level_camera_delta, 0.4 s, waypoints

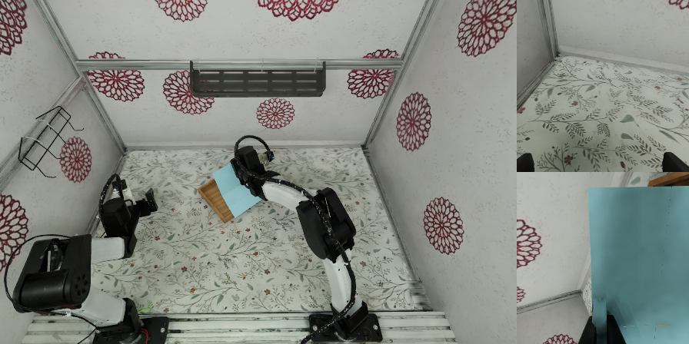R -78 716 648, -37 47 80, 30 88 -37, 8. L -426 754 527, -16 29 94, 98 -9 20, 92. Camera 875, 0 77 64, 100 0 0

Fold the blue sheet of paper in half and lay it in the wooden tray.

R488473513511501508492 L500500500500500500500
